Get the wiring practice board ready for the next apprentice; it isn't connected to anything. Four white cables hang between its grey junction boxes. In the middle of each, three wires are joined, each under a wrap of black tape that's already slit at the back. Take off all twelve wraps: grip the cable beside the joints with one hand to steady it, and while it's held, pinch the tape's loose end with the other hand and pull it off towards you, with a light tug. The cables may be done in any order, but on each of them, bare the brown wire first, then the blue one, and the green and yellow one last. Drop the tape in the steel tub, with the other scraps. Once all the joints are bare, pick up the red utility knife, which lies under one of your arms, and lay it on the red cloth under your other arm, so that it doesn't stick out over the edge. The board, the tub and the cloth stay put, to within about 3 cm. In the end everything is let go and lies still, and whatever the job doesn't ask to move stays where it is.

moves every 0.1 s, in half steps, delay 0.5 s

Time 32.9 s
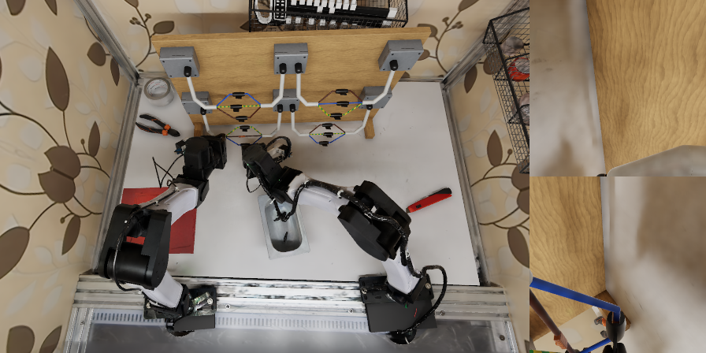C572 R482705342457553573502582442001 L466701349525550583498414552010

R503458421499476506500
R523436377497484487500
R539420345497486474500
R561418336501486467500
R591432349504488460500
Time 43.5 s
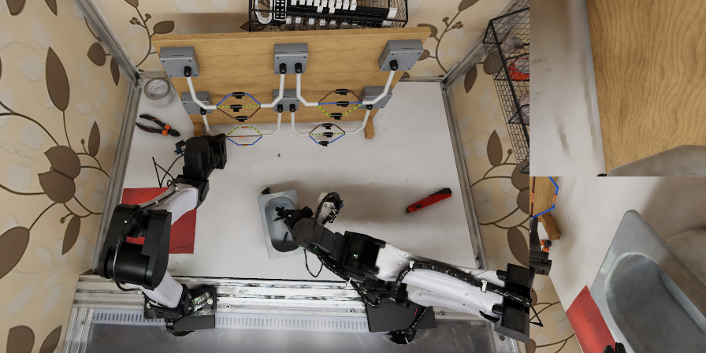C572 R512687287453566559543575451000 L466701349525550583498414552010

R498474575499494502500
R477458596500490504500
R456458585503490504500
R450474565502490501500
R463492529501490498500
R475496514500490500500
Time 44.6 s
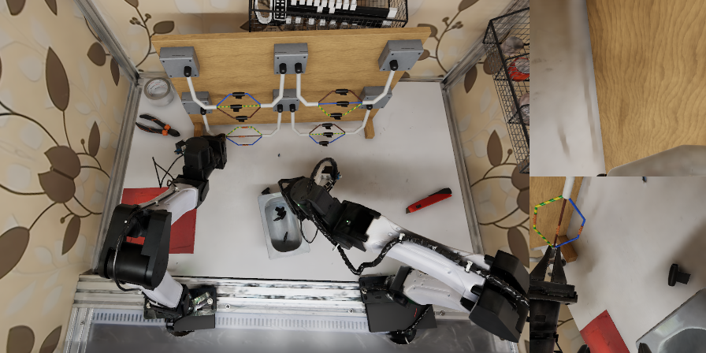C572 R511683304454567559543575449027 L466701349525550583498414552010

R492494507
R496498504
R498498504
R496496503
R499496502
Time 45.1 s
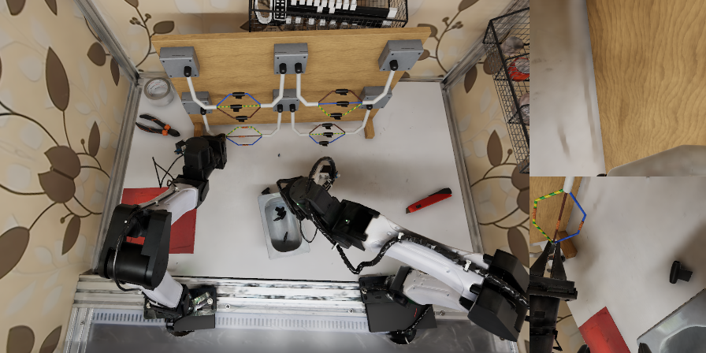C572 R509682304452566558543575450027 L466701349525550583498414552010

hold
hold
hold
R498502499497496496523
R496504498496490494523
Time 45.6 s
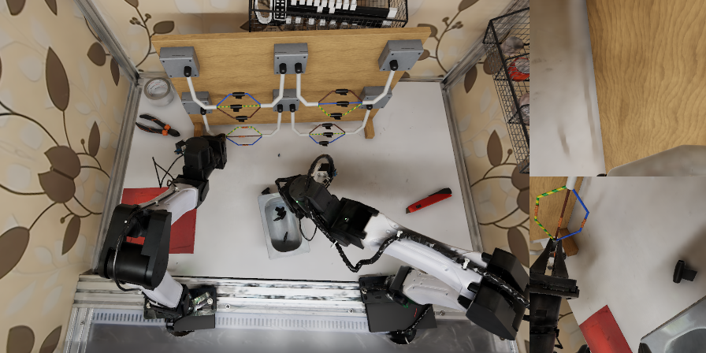C572 R509682305451566557544575450027 L466701349525550583498414552010

R488510496492476485512
R485520490486466473500
R480528486480452463500
R481534479477442455500
R487540478476436450500
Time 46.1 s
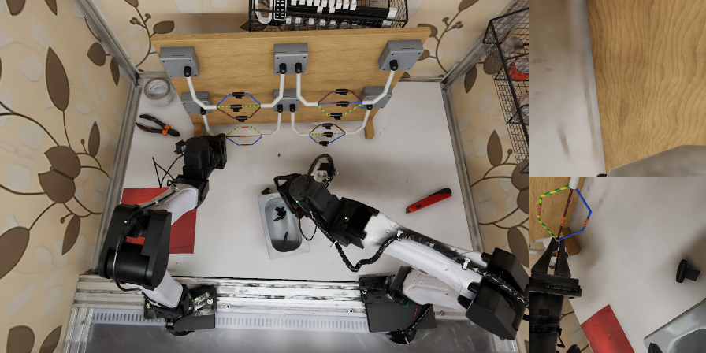C572 R508681305450566557544575451049 L466701349525550583498414552010

R491544473475432447500
R496548471473430446500
R503550470472430444500
R512554472472430444500
R520556474470428443500
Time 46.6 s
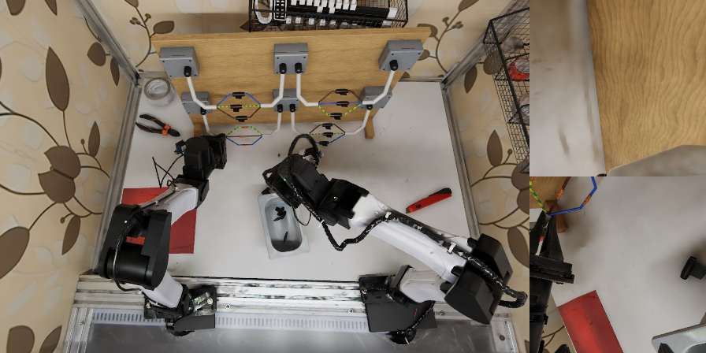C572 R501681308450577540566564461049 L466701349525550583498414552010

R532564476469430442500
R540568478469430440500
R549580477470432443500
R553586479470436443500
R549590477474448454500
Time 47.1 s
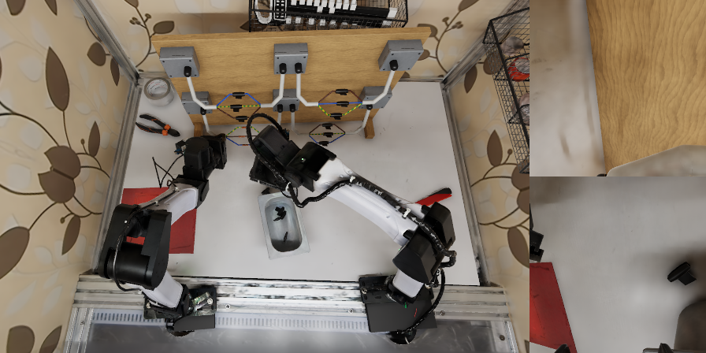C572 R494686312462592514591539488049 L466701349525550583498414552010

R543592481481460462500
R542572474484476470500
R531550478487488480500
R523528480491494487500
R522520482493496488500
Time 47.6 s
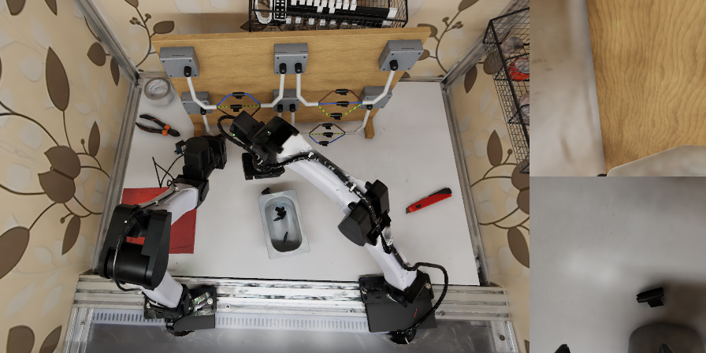C572 R492699316484599495596516523049 L466701349525550583498414552010

R521514484493498488500
R521512484495500488500
R521512484495500488500
R521512484492500489500
R516504486495500491500
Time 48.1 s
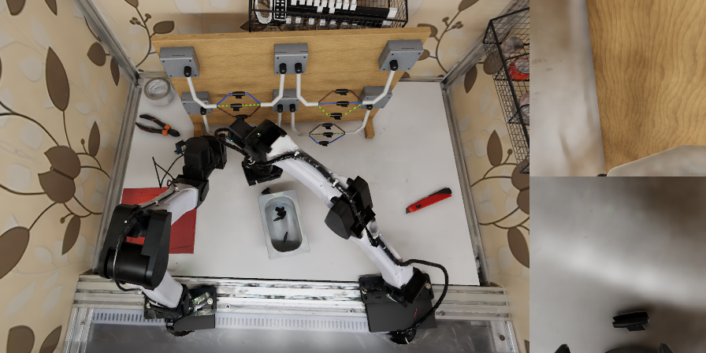C572 R494708315493599490594510532049 L466701349525550583498414552010

R512500488496500494500
R510500489496500496500
R508500493
R503496495
R500498496
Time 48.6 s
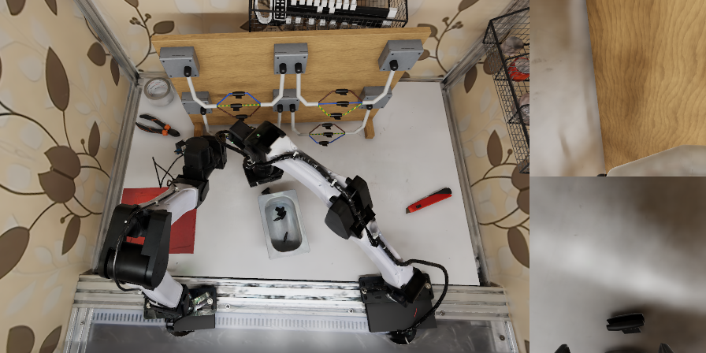C572 R496709314496599488594508532049 L466701349525550583498414552010

R498498499
hold
hold
R497496501
R498496499
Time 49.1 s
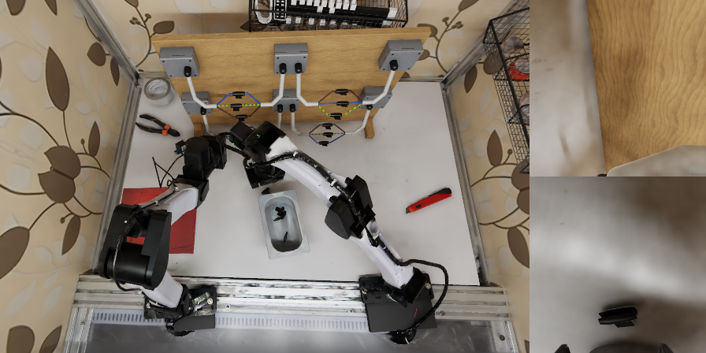C572 R497710313498599487595506532049 L466701349525550583498414552010

R497498501
R497498501
R497498501
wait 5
R497504501
R496510500
R496514500504500502500
R497520496
R498518495
R493502501504502504500
R489492504505502507500
R488492501505500507500
R492494498504500504500
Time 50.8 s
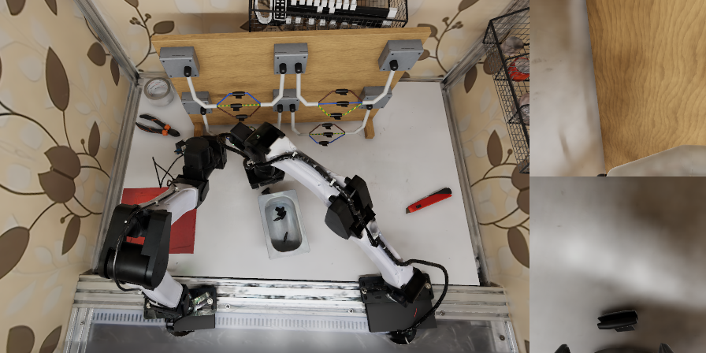C572 R498713312500599485595505532049 L466701349525550583498414552010

R493498496504500504500
R493500496504500504500
R493500496
R490500497504500504500
R490500497504500504500
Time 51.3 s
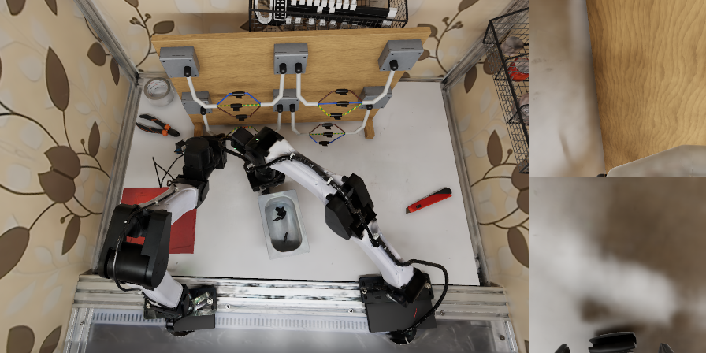C572 R498717312500599485595505532049 L466701349525550583498414552010

R491498496
R493500496
R493506496
R491510496
R493516496
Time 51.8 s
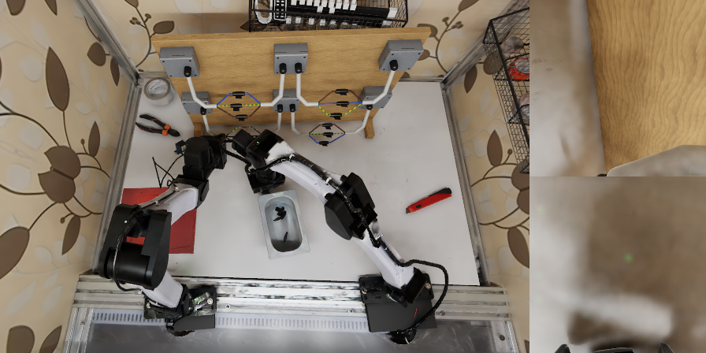C572 R498720312499599486595505532049 L466701349525550583498414552010

R500500500500500500500
R500500500
hold
hold
R501504498
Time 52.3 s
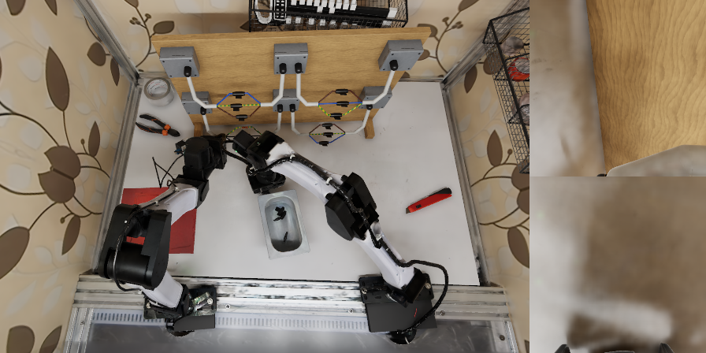C572 R498720312498599486595506532049 L466701349525550583498414552010

R502506496
R501506498
R502508496
R501508498
R502508496
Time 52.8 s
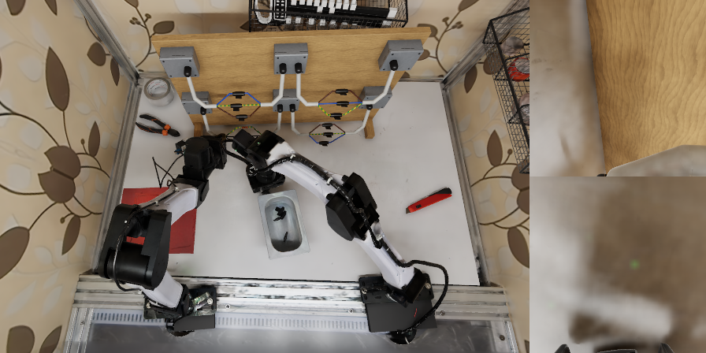C572 R498719313498599487594506532049 L466701349525550583498414552010

R501508498
R501508498498500499460
R501506498500500500460
R501502498500500500470
R501500498500500500488
R503500499500500500495
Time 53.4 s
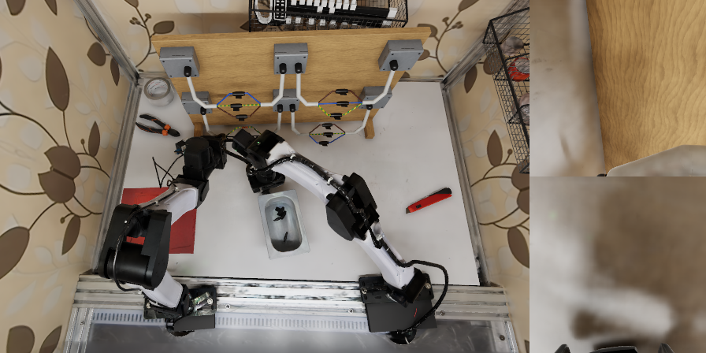C572 R498719312498599487595506532049 L466701349525550583498414552010

hold
R504488497
R503472499500500500500
R506440501498500499500
R508412502
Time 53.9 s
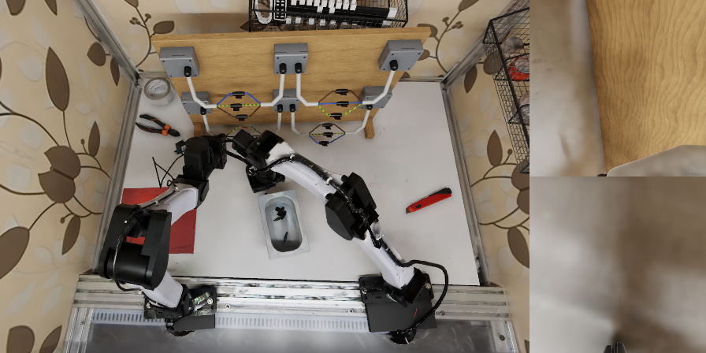C572 R498719312498599487595506532000 L466701349525550583498414552010

R507392504501502503500
R513394495501502503500
R512402488511506514500
R506406487519510529500
R503394475534516548500
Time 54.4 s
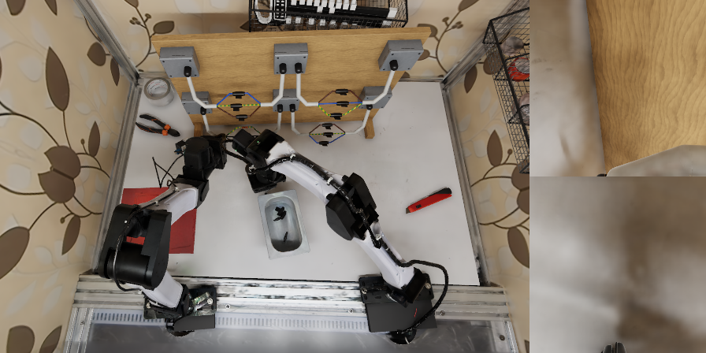C572 R498713313498599487594506532000 L466701349525550583498414552010

R482368482551520572500
R480372472561522584500
R474384463562522587500
R481418448556522577500
R486438446550522570500
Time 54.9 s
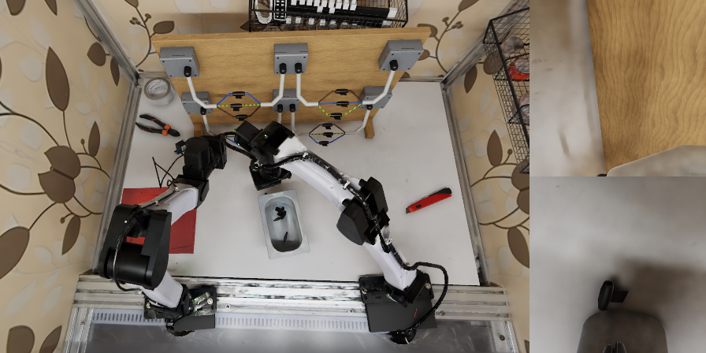C572 R503701308494599490595509530000 L466701349525550583498414552010

R494458454538520554500
R499466462529518541500
R491464482521514530500
R488466492515510523500
R486464506513508520500
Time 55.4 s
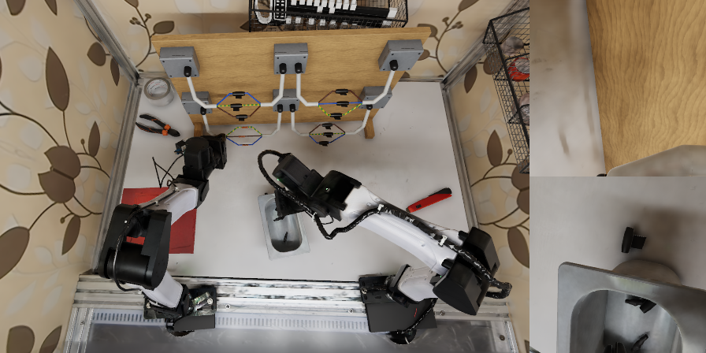C572 R510689290459589518589536527000 L466701349525550583498414552010

R487466513512506517500
R486466515511506514500
R486466515511504514500
R487466513511504514500
R487466513511504514500
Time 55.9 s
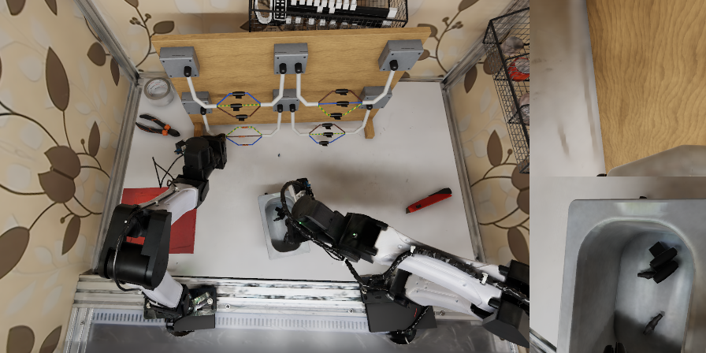C572 R513690280450583526586543526000 L466701349525550583498414552010

R489470513508504511500
R494480508505502507500
R496492504
R496494503
R497496501
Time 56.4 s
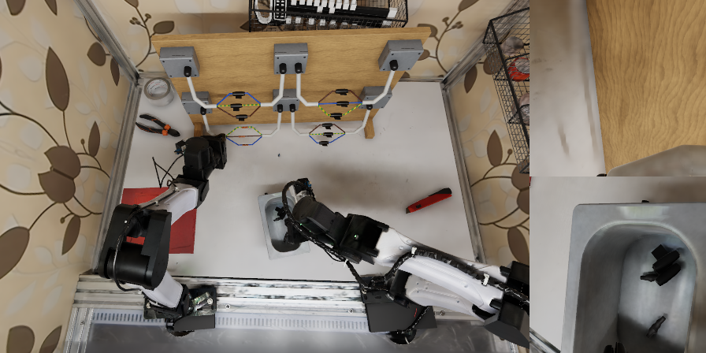C572 R512688281448581529585546526000 L466701349525550583498414552010

hold
hold
hold
R496492507500504504527 L500500500500500500540
R491486513498510508527 L500498500500500500540
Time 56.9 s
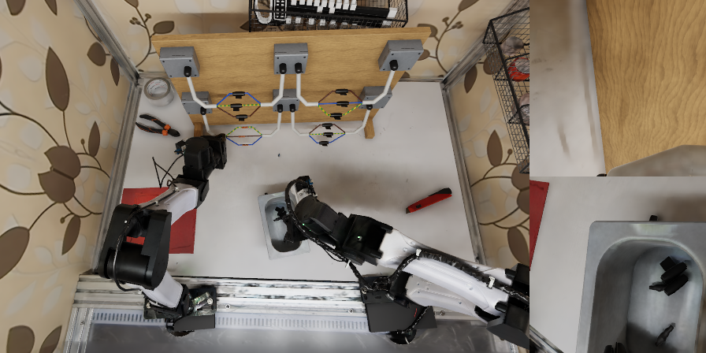C572 R511686282446578531584547526000 L466701349525550583498414552010

R481472533496522516518 L498490490502500501531
R472458551497534525500 L495474487507502499505
R463444571495546533500 L492458462511506501500
R461444588492556538500 L490436444517508502500
R461446597489564541500 L491428433527520509500
R461446601488568543500 L496430436536530513500
R461444601487570545500 L507434454550542520500
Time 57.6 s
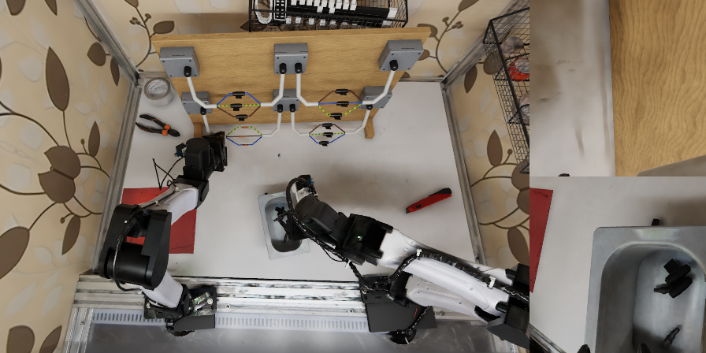C572 R509683284443575534582553520027 L466705346524555580499418557052

R463444602486570547500 L520428470562550524500
R466444604484570546500 L529430481572558527500
R469448603485572544500 L533426487577560529500
R472450602485572544500 L535432488581564531500
R475456599486572542500 L536444486579566535500
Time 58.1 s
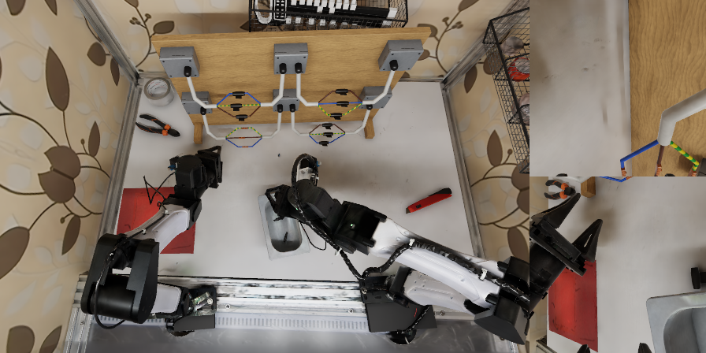C572 R501671300442563552568572489027 L463701331531553579508416553052

R475468599485568539500 L537456480577566534500
R478480598482564536500 L537458478577566534500
R482506591483550525500 L537462474577568534500
R483528583484538514500 L534466472576568536500
R492548561487524505500 L533472469576568536500
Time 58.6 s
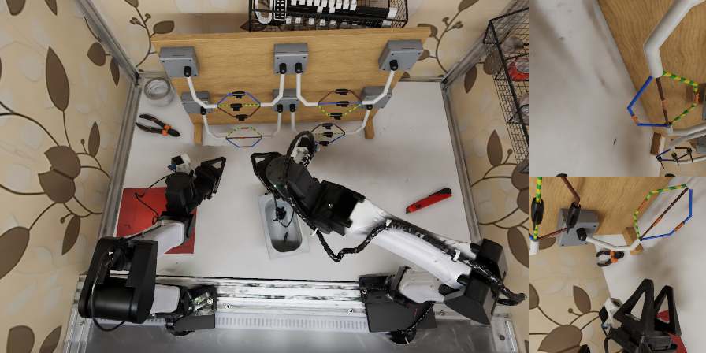C572 R492657317450550571533586462027 L467701325551538577534409522052

R496556545490514497500 L533476469574566535500
R503550526492508494500 L531480473573566532500
R506540519495504493500 L529484474571566533500
R505530516495504493500 L526492470566566533500
R505530516495504491500 L526500466563566531500
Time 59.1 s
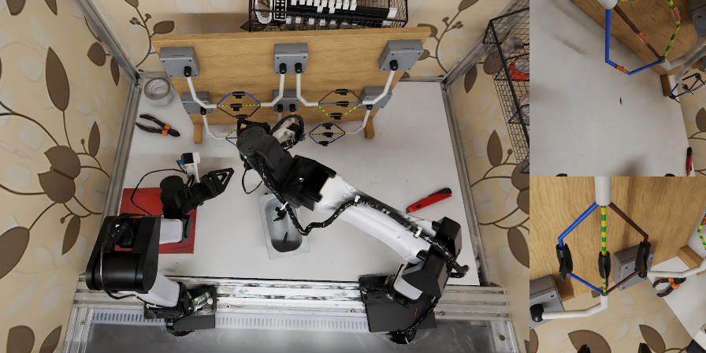C572 R484651333461545580502588452027 L472704318573529562551416481052

R505530513495504491500 L524504461560566532500
R506532514495504491500 L523502458559566529500
R505532512495502491500 L524500456561566530500
R505522507496502494500 L527498455561568530500
R503510504 L533498461562566528500
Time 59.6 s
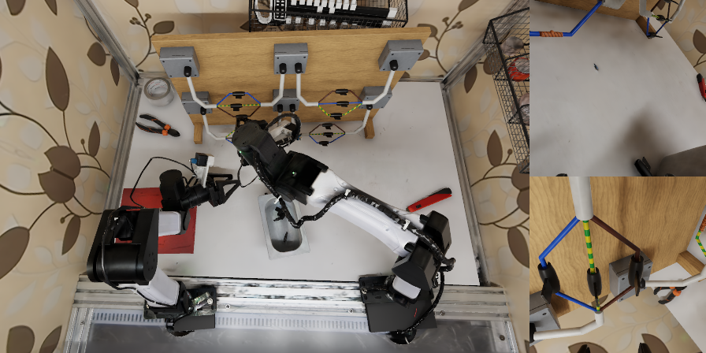C572 R484654334462546580500587450027 L477706313587529540549439438052

L537500465563566527500
L541508480556552521500
L541516494549540518500
L538516501533524510500
L532510507523514503500
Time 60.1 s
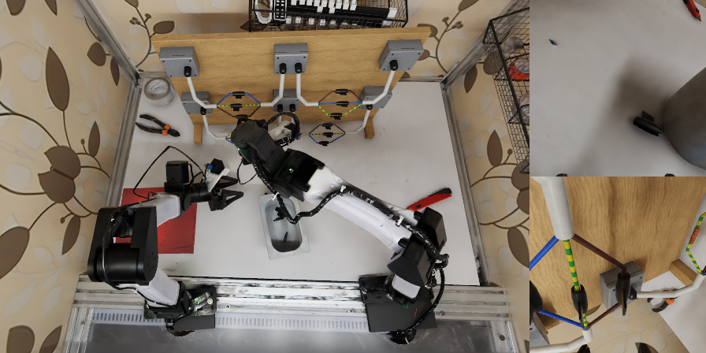C572 R485658336465549580503586448027 L480709308590539516530469409052

L521498517519506498500
L513494520517504497500
L507492517515502496500
L506492514513502497500
L507492512513502497500
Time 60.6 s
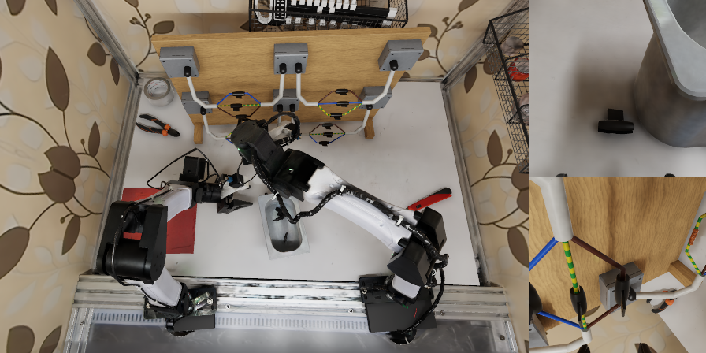C572 R485658336465549580503586448027 L487713303588547503508490401052

L505492512511502496500
L506492510510502498500
L504494506505502498500
L503496504
L501496503
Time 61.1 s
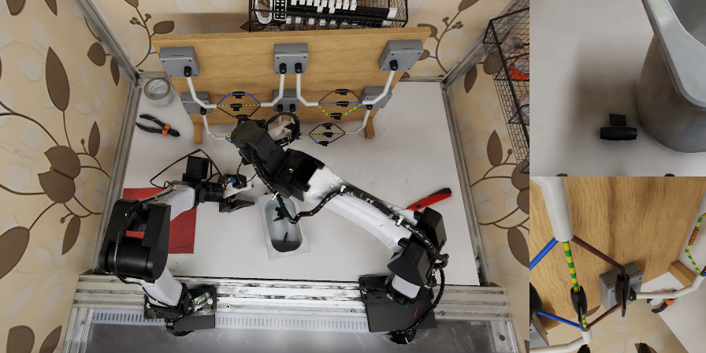C572 R485658336465549580503586448027 L488713304588547504507494400052

L501496503
L501496503
L501496503
hold
hold
